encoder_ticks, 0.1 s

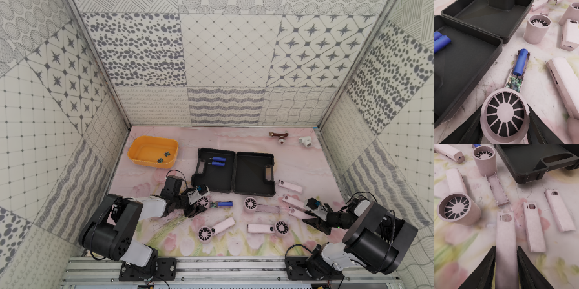R joints -45 81 32 -54 -42 -113, 178 -325 45, 35 59 -73, 88 -48 2, 32. L joints -19 86 25 6 36 40, 247 118 31, 25 -72 -65, -94 -34 1, 58. Camera -120 62 886, 64 -1 -77, -1 -100 1
1539,2972,2415,1428,1574,767,32,1836,3028,2334,2119,2456,2506,58

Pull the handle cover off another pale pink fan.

1523,2990,2388,1466,1558,787,16,1836,3028,2334,2119,2457,2506,40
